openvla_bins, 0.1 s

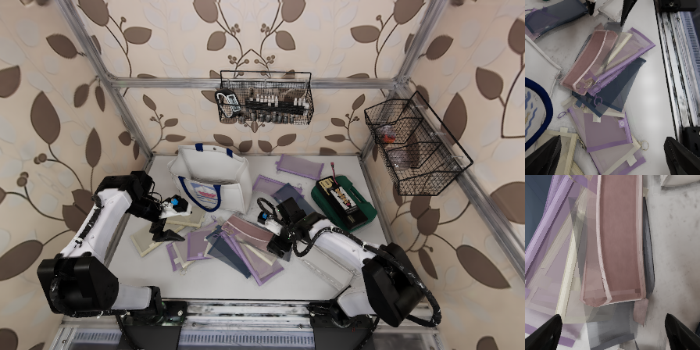R 49 237 851, -40 41 82, 47 -67 57, 92. L -256 162 748, 67 49 56, -3 77 -64, 93. Camera 896, -1 -63 -78

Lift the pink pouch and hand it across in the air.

124 128 131 130 126 129 255 128 128 128 128 128 128 255
